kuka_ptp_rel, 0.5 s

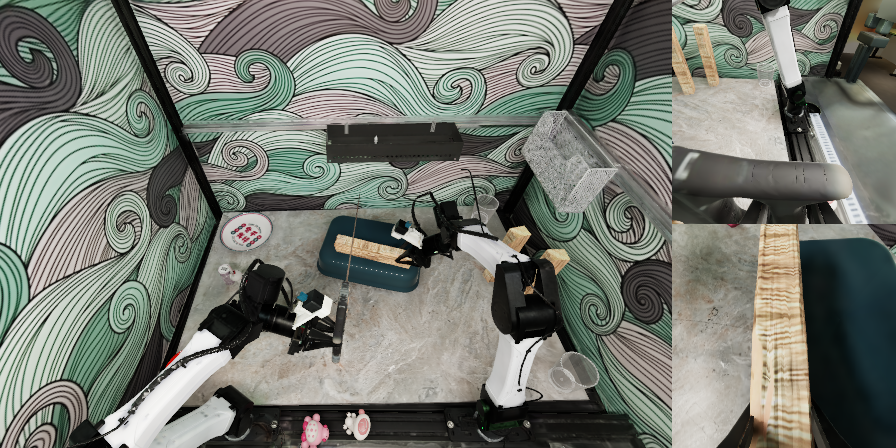R joints 6 113 86 -42 -44 -57, 418 -132 128, 18 72 -67, 96 -28 -4, 35. L joints -31 53 46 -32 62 29, 116 55 263, -17 -94 -29, -98 14 12, 27. Camera -141 35 897, 67 3 -74, 1 -100 -3

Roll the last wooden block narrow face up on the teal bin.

R: PTP_REL {A1 0.81, A2 0.14, A3 -0.10, A4 0.75, A5 0.38, A6 0.67}
R: GRIP(0.0)
L: GRIP(0.0)
